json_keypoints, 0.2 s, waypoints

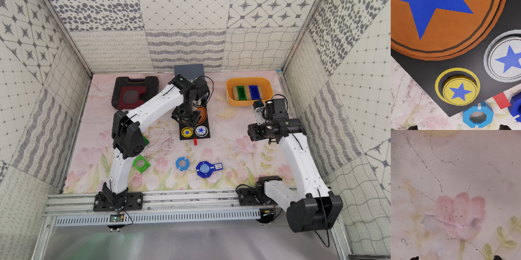R 229 -281 177, 45 10 -89, 21 -98 0, 53. L 288 7 152, 0 0 -100, -51 -86 0, 65. Camera -187 -10 941, 49 -2 -87, -4 -100 0
{"right": {"points": [174.3, -293.3, 283.2, 221.2, -245.5, 177.1, 236.4, -317.4, 176.9]}, "left": {"points": [287.8, 7.4, 271.8, 266.6, -28.9, 151.8, 309.9, 43.8, 151.9]}}

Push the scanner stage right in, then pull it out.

{"right": {"points": [174.3, -293.3, 283.2, 221.1, -245.4, 177.0, 236.3, -317.4, 176.8]}, "left": {"points": [275.0, 4.3, 242.6, 253.6, -32.8, 122.5, 298.2, 40.6, 122.6]}}
